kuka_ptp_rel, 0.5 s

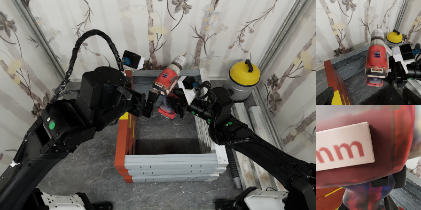R joints 29 77 54 19 -25 -2, 347 -28 330, 58 81 -8, 81 -58 -1, 41. L joints -51 79 110 -57 -17 -11, 267 58 469, 78 -47 -42, -51 -86 1, 95. Camera -81 20 876, 57 -1 -82, -2 -100 -1

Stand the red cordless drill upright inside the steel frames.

R: PTP_REL {A1 -0.02, A2 0.17, A3 -0.23, A4 0.82, A5 -0.08, A6 0.18}
R: GRIP(0.0)
L: PTP_REL {A1 -3.41, A2 4.66, A3 9.24, A4 -5.37, A5 -0.28, A6 -0.40}
